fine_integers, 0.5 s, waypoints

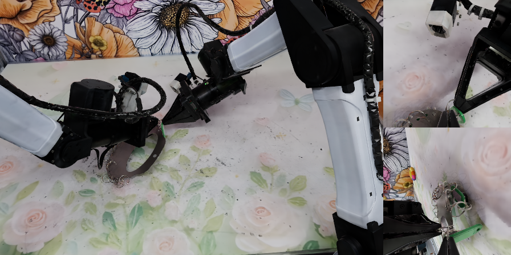R 353 -1 54, -19 86 -47, 9 -46 -88, 1. L 344 34 59, 64 -60 -47, -59 -78 19, 3. Camera -137 -39 512, 71 -3 -71, -6 -100 -2
35300,-61,5398,-20546,-2123,1420,133,34377,3442,5915,22659,-6232,12402,274

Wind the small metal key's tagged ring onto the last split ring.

35504,-223,4978,-20746,-2258,1564,0,34923,3324,4742,22883,-5797,12564,0
